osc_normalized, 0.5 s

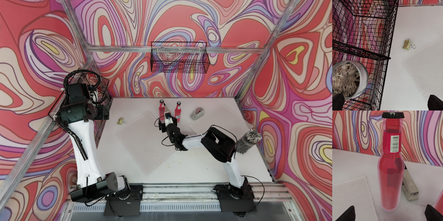R 426 79 120, 94 30 -16, 30 -95 1, 81. L 282 420 370, 59 30 -75, 16 -95 -25, 94. Camera -130 82 883, 64 -1 -77, -1 -100 1

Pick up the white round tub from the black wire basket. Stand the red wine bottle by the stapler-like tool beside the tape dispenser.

[0.137, 0.037, -0.020, 0.011, -0.043, 0.002, -0.71, 0.035, 0.142, -0.041, 0.036, 0.129, -0.044, -1.00]
